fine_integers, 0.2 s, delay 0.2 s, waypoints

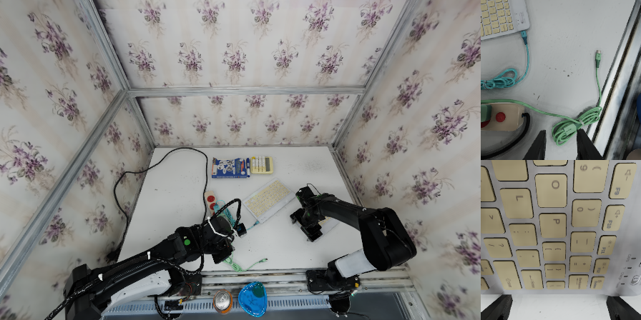R 200 -229 13, -4 6 -100, -85 -52 0, 90. L 108 91 123, 22 -49 -84, -92 -40 -1, 26. Camera -131 71 892, 65 -3 -76, -3 -100 1
19952,-22932,1342,-27102,15158,983,9000,10765,9128,12308,22990,-15155,6778,2634

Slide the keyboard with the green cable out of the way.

22724,-29217,1487,-28231,13765,196,9000,10728,9207,12302,23040,-15057,6891,2642
